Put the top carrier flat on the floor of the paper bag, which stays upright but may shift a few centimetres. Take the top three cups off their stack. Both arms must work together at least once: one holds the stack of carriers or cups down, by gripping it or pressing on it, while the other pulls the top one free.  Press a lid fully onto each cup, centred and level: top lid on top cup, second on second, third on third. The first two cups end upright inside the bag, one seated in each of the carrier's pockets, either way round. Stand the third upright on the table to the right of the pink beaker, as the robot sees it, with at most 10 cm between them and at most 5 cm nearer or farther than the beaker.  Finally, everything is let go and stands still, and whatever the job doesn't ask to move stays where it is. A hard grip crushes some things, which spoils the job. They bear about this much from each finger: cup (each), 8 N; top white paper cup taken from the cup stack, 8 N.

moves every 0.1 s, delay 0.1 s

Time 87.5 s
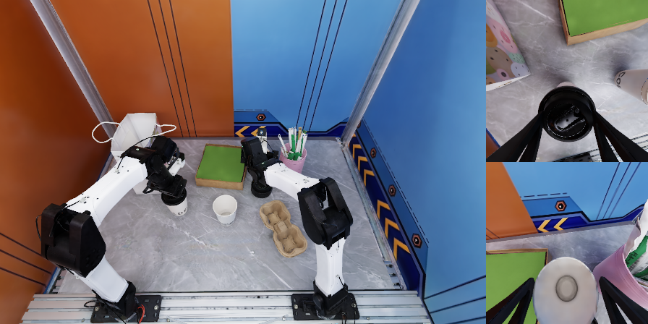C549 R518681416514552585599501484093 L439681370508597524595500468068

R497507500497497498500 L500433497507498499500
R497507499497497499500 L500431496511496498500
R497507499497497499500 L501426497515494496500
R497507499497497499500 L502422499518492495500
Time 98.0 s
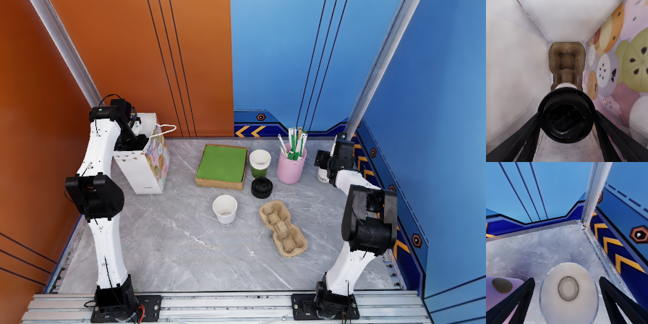C549 R592686413523555580596500473092 L400676407499597525600499505074

R500492499 L500506495497499500500
R500497500 L500506496497500500500
L500506496
L500505496
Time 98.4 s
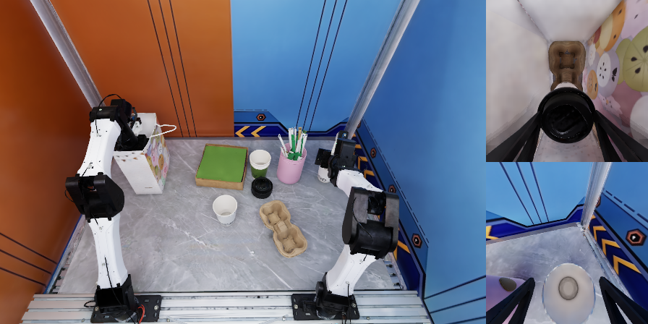C549 R592683413523554581596501473092 L400677407500597525600499505074

L500505497
L500505497
L500505497
L500504498
L500504498
L499504499
L499503499
L500503499
L499503499
L499503499
L499503500
L499503500
L500503499
L499503500
L499503500
L500503499500499500500
L500502499502499501500
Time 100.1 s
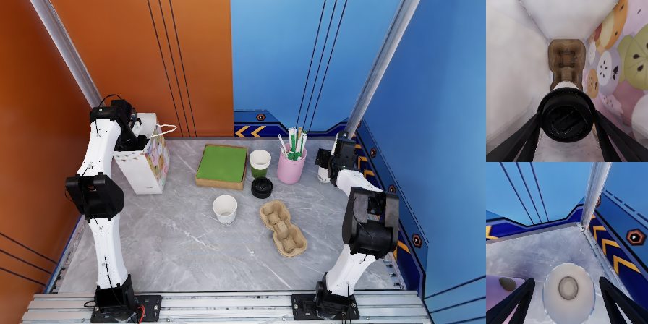C549 R592683413523554581596501473092 L400677406500597524600499505074

L500502499503500501500
L499501502504500501500
L499500505505500500500
L499500505504500500500
